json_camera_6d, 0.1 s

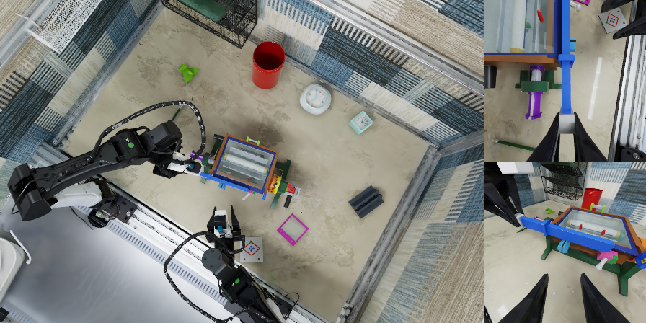R -56 150 1052, -4 -86 50, 100 -7 -3, 48. L -178 21 1063, 46 32 83, -33 93 -18, 17. Camera 1189, 0 -18 -98
{"right": {"position": [-0.056, 0.150, 1.052], "rotation": [-0.059, -0.500, -0.864, 0.997, -0.066, -0.029], "gripper": 0.048}, "left": {"position": [-0.178, 0.021, 1.063], "rotation": [0.822, 0.192, -0.536, -0.332, 0.926, -0.178], "gripper": 0.017}}

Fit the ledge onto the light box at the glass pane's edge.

{"right": {"position": [-0.056, 0.150, 1.052], "rotation": [-0.058, -0.499, -0.865, 0.998, -0.064, -0.030], "gripper": 0.048}, "left": {"position": [-0.160, 0.025, 1.061], "rotation": [0.821, 0.191, -0.538, -0.332, 0.927, -0.177], "gripper": 0.000}}
